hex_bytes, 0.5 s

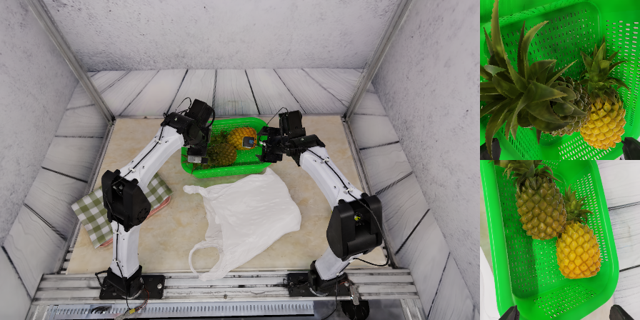R 66 713 533, -54 68 50, 8 -55 83, 71. L -136 757 557, 11 92 38, 10 -39 92, 92. Camera 923, 0 83 55, 100 0 0

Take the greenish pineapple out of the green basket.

8008008008008008003E88497E09E08D983F78F074
